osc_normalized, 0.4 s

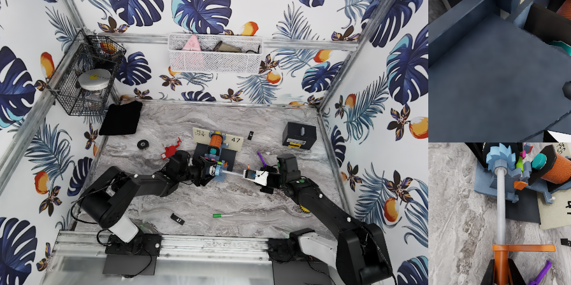R 255 -146 107, 41 62 -67, 90 -18 39, 14. L 288 17 101, 40 -81 -43, 61 -11 78, 57. Camera -144 17 936, 56 0 -83, 3 -100 2

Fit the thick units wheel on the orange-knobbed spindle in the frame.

[0.015, 0.051, -0.001, 0.008, -0.003, -0.006, 1.00, 0.002, -0.003, 0.009, -0.003, -0.008, -0.002, 0.09]
